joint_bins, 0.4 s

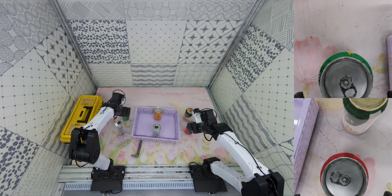R joints 10 56 42 -45 1 2, 249 -257 132, 49 9 -87, 16 -99 -1, 86. L joints -11 88 64 -37 -2 0, 372 245 123, 45 -7 -89, -15 -99 0, 87. Camera -111 67 888, 63 -1 -78, -1 -100 0

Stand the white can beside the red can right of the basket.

218 158 161 129 147 159 255 127 121 143 113 127 128 255
